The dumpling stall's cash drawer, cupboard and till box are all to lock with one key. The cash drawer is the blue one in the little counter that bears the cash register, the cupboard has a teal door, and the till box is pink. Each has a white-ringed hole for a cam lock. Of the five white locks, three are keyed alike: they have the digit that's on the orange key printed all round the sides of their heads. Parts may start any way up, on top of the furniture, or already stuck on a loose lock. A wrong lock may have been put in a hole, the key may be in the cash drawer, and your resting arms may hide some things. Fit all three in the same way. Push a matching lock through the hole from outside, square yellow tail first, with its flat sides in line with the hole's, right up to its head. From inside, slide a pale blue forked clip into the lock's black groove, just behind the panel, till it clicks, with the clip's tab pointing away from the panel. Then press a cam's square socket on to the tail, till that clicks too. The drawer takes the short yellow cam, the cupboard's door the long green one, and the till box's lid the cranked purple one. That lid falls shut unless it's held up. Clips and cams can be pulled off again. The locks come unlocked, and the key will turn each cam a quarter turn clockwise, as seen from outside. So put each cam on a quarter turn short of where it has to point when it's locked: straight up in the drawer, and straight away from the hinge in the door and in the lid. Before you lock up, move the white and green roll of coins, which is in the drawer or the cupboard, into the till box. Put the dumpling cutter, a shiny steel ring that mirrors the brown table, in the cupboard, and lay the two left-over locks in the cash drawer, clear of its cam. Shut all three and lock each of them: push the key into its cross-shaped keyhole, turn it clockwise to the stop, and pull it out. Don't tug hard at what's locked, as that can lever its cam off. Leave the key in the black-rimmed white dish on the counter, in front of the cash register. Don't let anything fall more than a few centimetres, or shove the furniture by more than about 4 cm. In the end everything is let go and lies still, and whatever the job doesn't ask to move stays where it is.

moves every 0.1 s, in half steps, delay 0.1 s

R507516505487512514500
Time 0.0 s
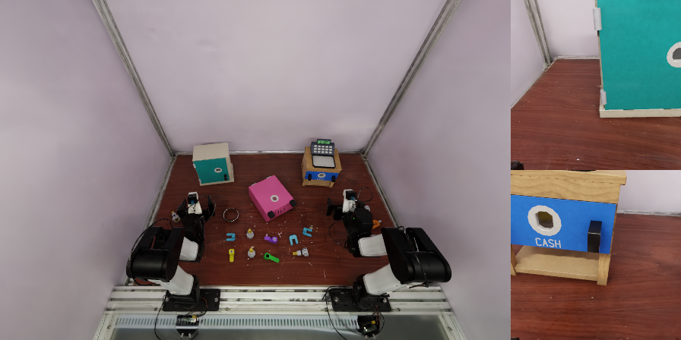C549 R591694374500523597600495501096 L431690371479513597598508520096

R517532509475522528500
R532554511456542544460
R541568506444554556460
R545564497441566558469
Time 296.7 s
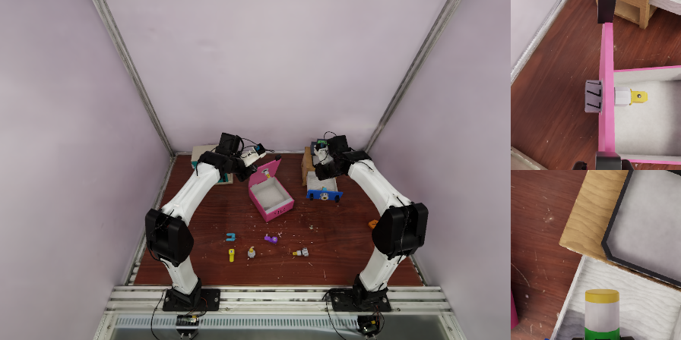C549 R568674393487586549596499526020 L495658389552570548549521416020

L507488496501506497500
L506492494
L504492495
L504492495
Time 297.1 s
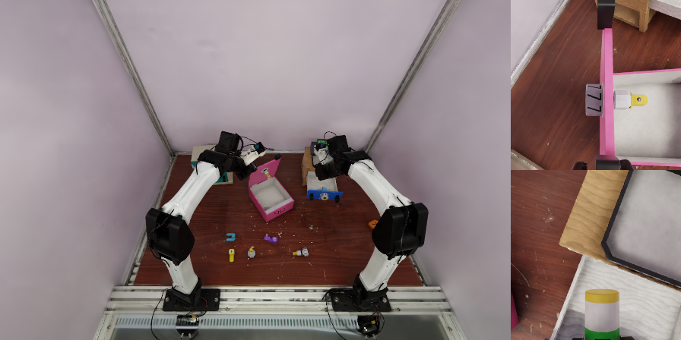C549 R568674393487586549596499526020 L495657389553570548549521415020

L504492495
L503494494
L501498495
L501502495
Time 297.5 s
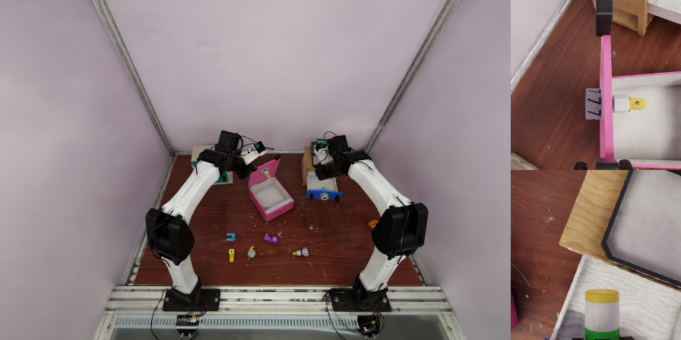C549 R568674393487586549596499526020 L496656389554569548548521415020

L500502496
hold
hold
hold
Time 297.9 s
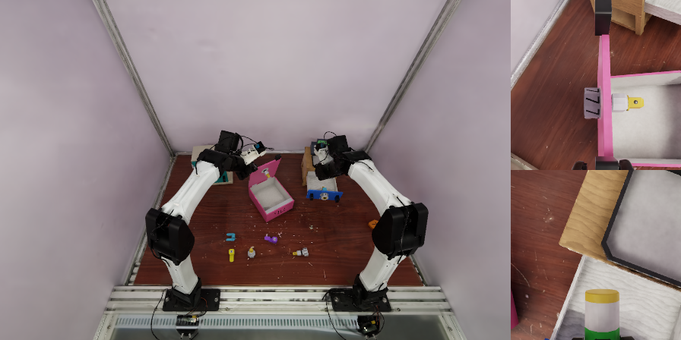C549 R568674393487586549596499526020 L496656389555569547547521414020

L500500500500500500480
L500500500500500500480
L500500500500498500489
L500500500500500500489
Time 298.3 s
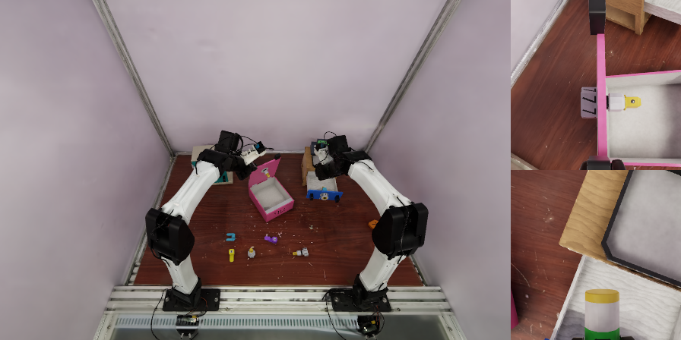C549 R568674393487586549596499526020 L496656389555569547547521414011

L500500500500500500489
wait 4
R468506481488514516490
R438514465479526531490
R418518455470546543490
R401518453467560551490
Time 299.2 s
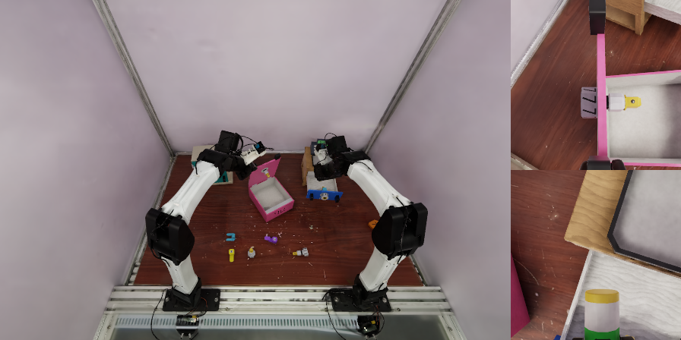C549 R563675390484588545598510517020 L496656389555569547547521414011

R396520461465572555490
R395520471466580557490
R396530468462582554490
R396534464458584552490
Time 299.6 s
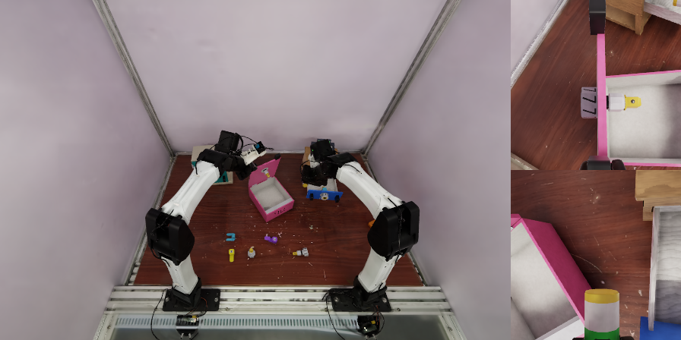C549 R546677384475589537593534483020 L496656389555569547547521414011

R399540462455584547490
R402544462455584542490
R414546467458582536490
R424546473463578531490
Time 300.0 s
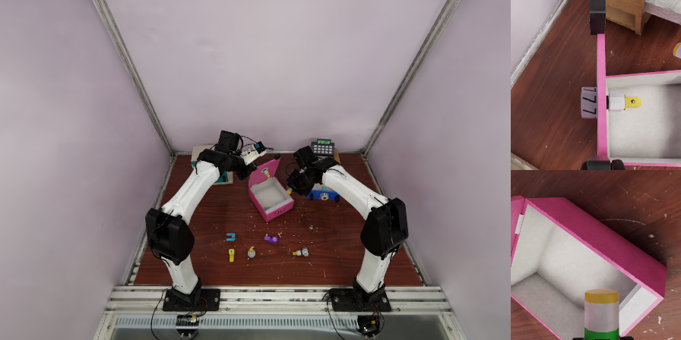C549 R531683377469591529571542444020 L496656389555569547547521414011

R443542485470566524490
R457538493478556518490
R470532508487540510490
R477528520494526506490
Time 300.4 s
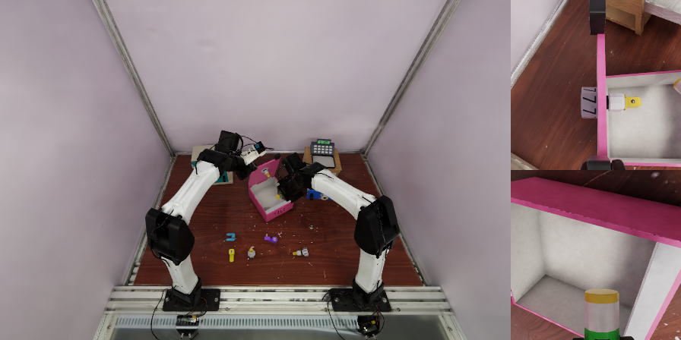C549 R524689374467591525549539422020 L496656389555569547547521414011

R490526534502516499490
R499520547507510496490
R503506540510508497490
R500494532510506497490
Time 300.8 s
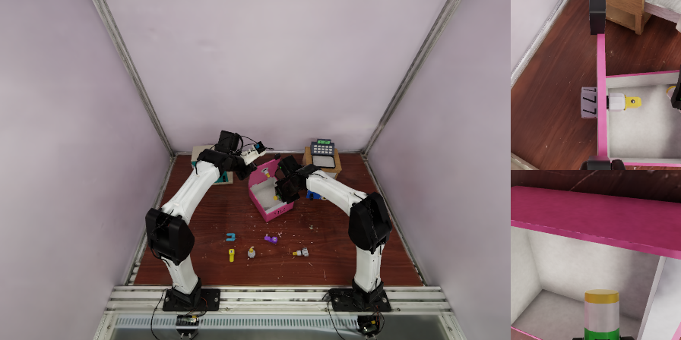C549 R522694377469592524545537419020 L496656389555569547547521414011

R501490522510506497490
R500490521508504498490
R501494518506504499490
R500494516506504499490
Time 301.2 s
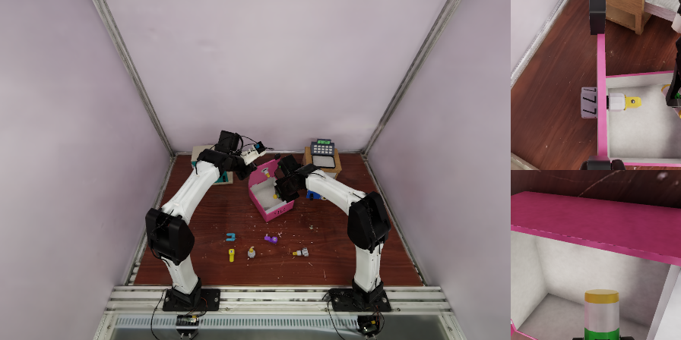C549 R523694378469591526545538419020 L496656389555569547548521414011

R501494513505504497490
R502498511
R501500506
hold
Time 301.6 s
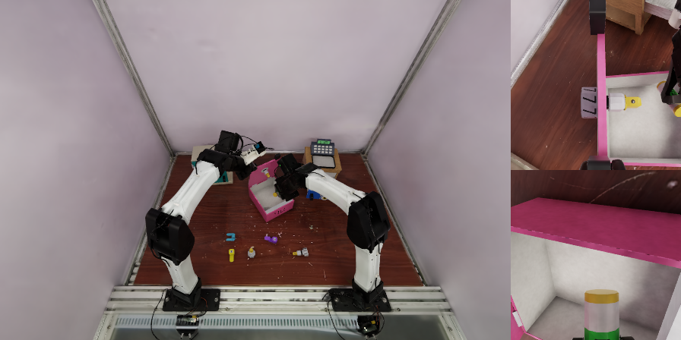C549 R523693380470591529545540420020 L496656389555569547548521414011

hold
hold
R490514511501500502490
R484528523
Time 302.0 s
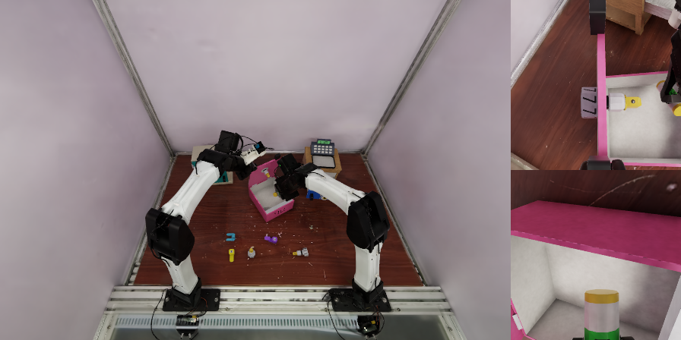C549 R523693380471591529544540420020 L496656389555569547548521414011

R478542534502500503490
R477546536
R483530526
R485520525
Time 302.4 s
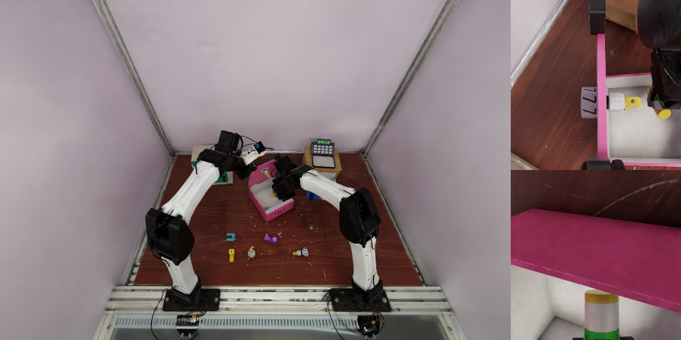C549 R520702385471592528544539419020 L496656389555569547548521414011

R487514521
R488514519
R490518515
R492518514
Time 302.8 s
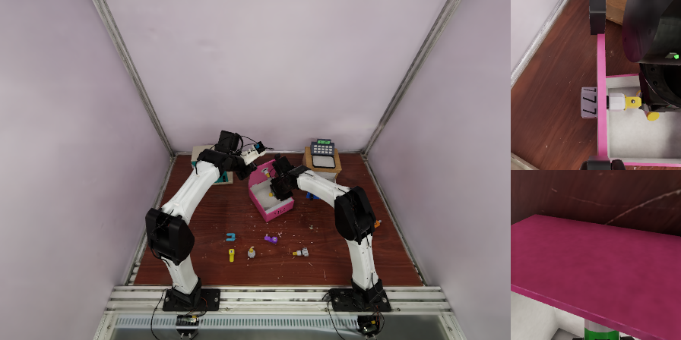C549 R518704387471591529544540420020 L496656389555569547548521414011

R492514514
R494508510
R496508509500498500490
R496510509
